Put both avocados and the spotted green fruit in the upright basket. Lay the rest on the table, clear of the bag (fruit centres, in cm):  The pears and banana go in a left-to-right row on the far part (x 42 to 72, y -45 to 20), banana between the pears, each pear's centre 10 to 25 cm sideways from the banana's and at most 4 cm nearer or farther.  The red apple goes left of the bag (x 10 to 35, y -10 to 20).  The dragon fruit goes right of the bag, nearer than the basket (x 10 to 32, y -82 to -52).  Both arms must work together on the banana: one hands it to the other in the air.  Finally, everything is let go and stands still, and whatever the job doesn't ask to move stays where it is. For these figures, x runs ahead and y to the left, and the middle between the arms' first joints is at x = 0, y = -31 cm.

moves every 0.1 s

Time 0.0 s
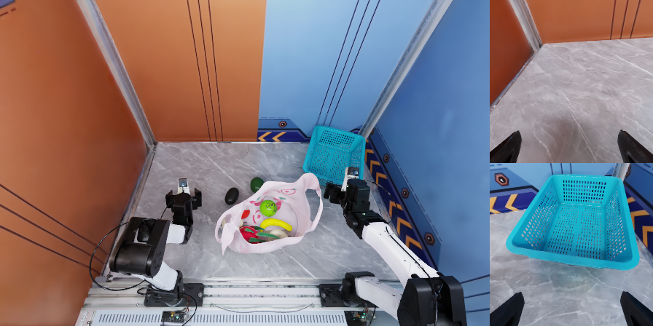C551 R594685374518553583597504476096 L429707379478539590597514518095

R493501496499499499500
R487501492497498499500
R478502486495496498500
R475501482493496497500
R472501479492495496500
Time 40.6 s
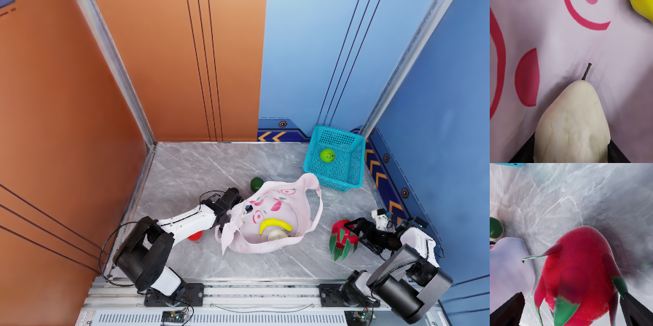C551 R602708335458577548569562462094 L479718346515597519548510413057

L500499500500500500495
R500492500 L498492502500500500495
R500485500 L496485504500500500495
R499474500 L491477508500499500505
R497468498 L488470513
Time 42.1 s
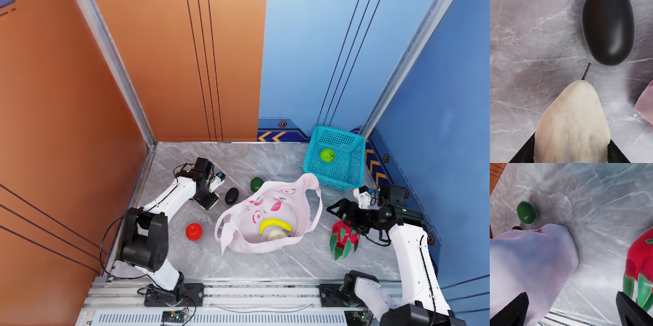C551 R579683340456579543576558471087 L455706367507598520576507435057

R474512522498509492500 L467499527498477501500
R474514523499509492500 L466499527498476502500
R474514525500509491500 L466500527499476502500
R474513526502509491500 L466500527499476502500
R473511528503509491500 L465500527499475502500
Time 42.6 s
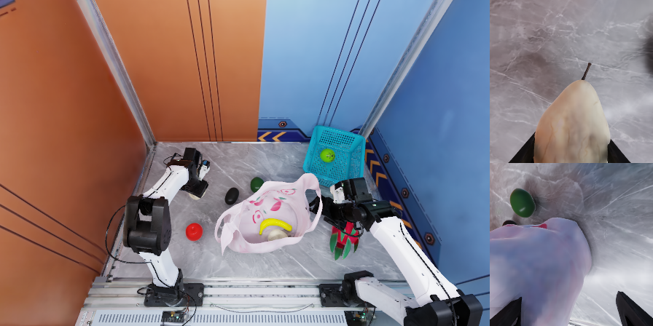C551 R564687345460584536581551469087 L443706378502598520591507458057

R472507529505508492500 L465500528500475502500
R471503531506508492500 L464500527500476502500
R468498533508507493500 L464501526500476502500
R466495534509506494500 L464502526500477502500
R465496533509505494500 L464503526500478502500
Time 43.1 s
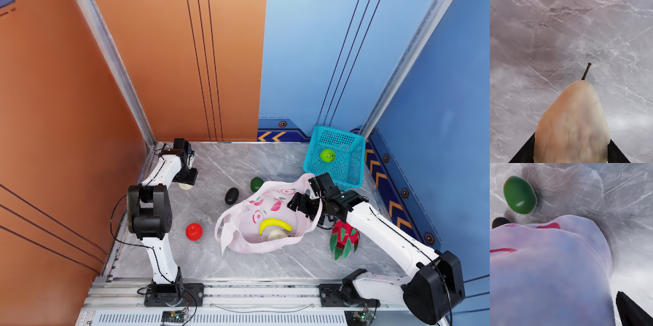C551 R547693351468589531586542469087 L429706391495598521599508488057

R465497532508505494500 L465505525500479502500
R464498531508504494500 L465507525500480502500
R464498530508504494500 L467510523500482502500
R464498529507504494500 L468513521500484502500
R463498528507504494500 L473516518500488502500
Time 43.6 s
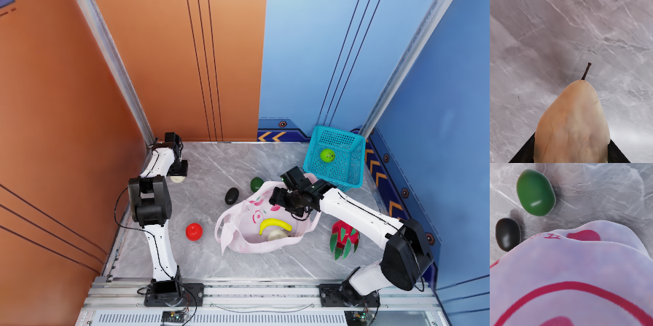C551 R531695359473591531589535472087 L417709402490597522599508508057

R463499527507503494500 L476519515499491502500
R465501524506503494500 L483520512499494502500
R466502523505503493500 L487520511500496502500
R466503522504503493500 L490518509501497502500
R466503521504502493500 L492515509502498503500
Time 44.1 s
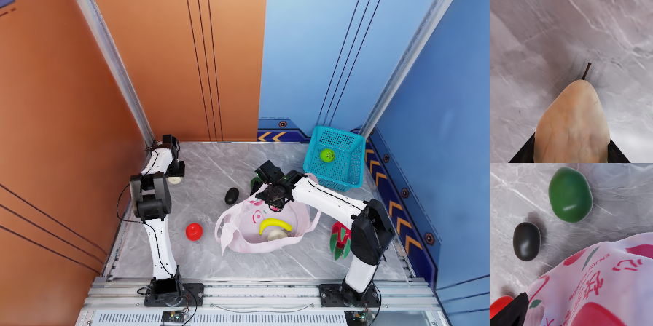C551 R513697367477592530591532474087 L413716405489597520599508513057

R467504519504502493500 L493510507502498503500
R467505518503502492500 L495509504501498502500
R468505517503502492500 L495509501
R469506517503502492500 L496509499498498502500
R483505511503503493500 L496510498498498502500
